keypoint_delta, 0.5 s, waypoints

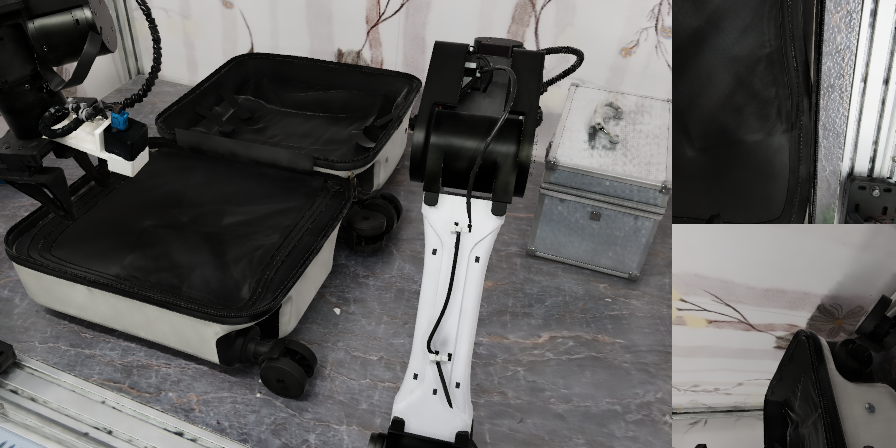R 165 457 904, -14 23 96, 19 96 -20, 75. L -271 415 580, 20 98 2, -35 9 -93, 57. Camera 642, 0 62 79, 100 0 0

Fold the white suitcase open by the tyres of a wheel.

R495499477513522506514525483 L495502496490493474495508483
